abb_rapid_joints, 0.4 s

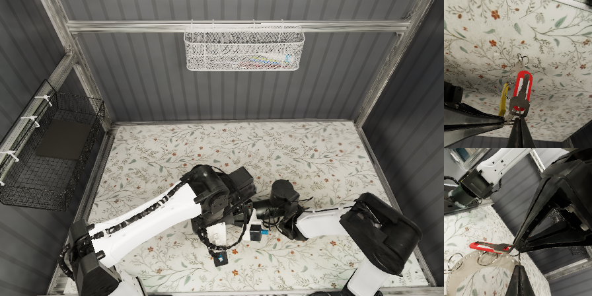R joints 41 99 36 60 -59 -58, 192 61 185, -19 98 -1, 57 12 82, 2. L joints -58 89 89 -87 -10 110, 171 89 204, 15 5 -99, -22 98 2, 2. Camera -121 56 884, 63 0 -77, -2 -100 -1
T_ROB_R: MoveAbsJ [41.3,98.8,36.3,60.0,-59.2,-57.5], vmax, fine, tool0;
T_ROB_R: g_MoveTo 1.7;
T_ROB_L: MoveAbsJ [-58.1,89.3,88.9,-86.9,-9.6,109.9], vmax, fine, tool0;
T_ROB_L: g_MoveTo 1.6;

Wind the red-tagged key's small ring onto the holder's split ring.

T_ROB_R: MoveAbsJ [41.5,99.5,35.9,61.1,-59.6,-56.8], vmax, fine, tool0;
T_ROB_R: g_MoveTo 0.0;
T_ROB_L: MoveAbsJ [-58.1,89.3,88.9,-86.9,-9.7,109.9], vmax, fine, tool0;
T_ROB_L: g_MoveTo 0.0;
